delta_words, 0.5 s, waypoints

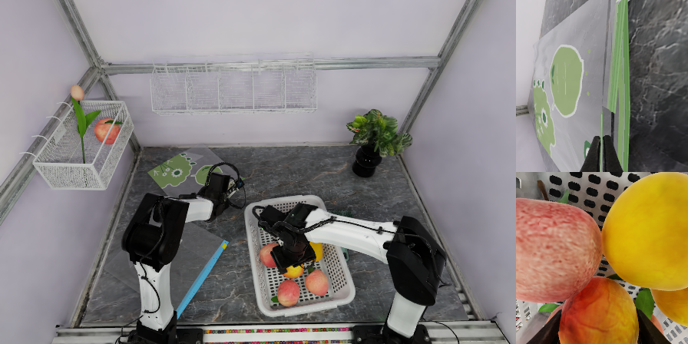R 94 804 317, 1 100 -2, 91 -1 42, 64. L -171 842 594, -20 69 70, 48 69 -54, 1. Camera 875, 0 77 64, 100 1 0

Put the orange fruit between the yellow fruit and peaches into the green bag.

R left 52 up 121 away 25 tipaway 17 ccw 6 tipleft 9 close 19 L left 7 up 87 near 19 tipnear 12 cw 2 tipright 11 close 1
